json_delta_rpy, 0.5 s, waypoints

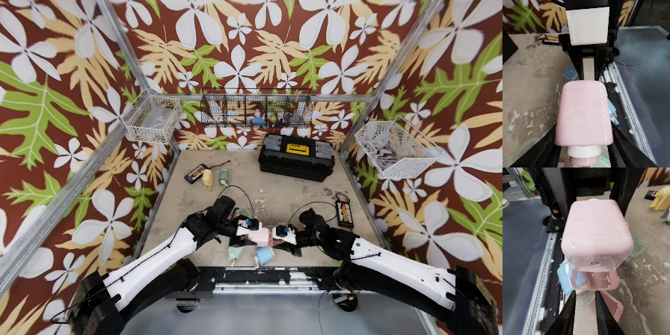R 111 -35 122, 0 82 -58, 100 -6 -8, 26. L 129 49 157, -8 -82 -57, -100 8 1, 54. Camera -44 63 795, 63 0 -78, 0 -100 0

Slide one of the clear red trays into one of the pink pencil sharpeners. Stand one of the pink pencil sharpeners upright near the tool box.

{"right": {"position": {"x": 9.3, "y": 31.0, "z": 7.4}, "rotation": {"roll": 1.6, "pitch": -1.3, "yaw": -1.8}, "grip": 0.27}, "left": {"position": {"x": -0.1, "y": 0.3, "z": -0.1}, "rotation": {"roll": -0.1, "pitch": 0.0, "yaw": 0.0}, "grip": 0.13}}
